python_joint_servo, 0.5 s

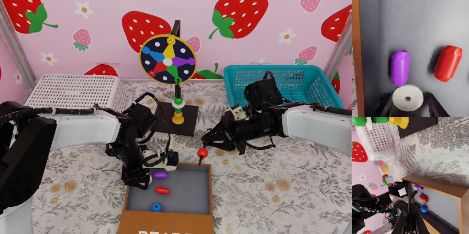R joints 16 99 62 -21 -45 52, 348 -82 132, 17 79 -59, -29 -53 -80, 14. L joints -31 111 69 -42 9 56, 296 94 22, 1 -20 -98, -100 -5 0, 48. Camera -119 0 714, 69 1 -73, 1 -100 0
right.servo_j([0.284, 1.723, 1.088, -0.361, -0.781, 0.910])
right.gripper.move(0.014)
left.servo_j([-0.537, 1.932, 1.210, -0.736, 0.161, 0.971])
left.gripper.move(0.048)

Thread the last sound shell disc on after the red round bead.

right.gripper.move(0.000)
left.servo_j([-0.535, 1.936, 1.215, -0.736, 0.162, 0.971])
left.gripper.move(0.033)
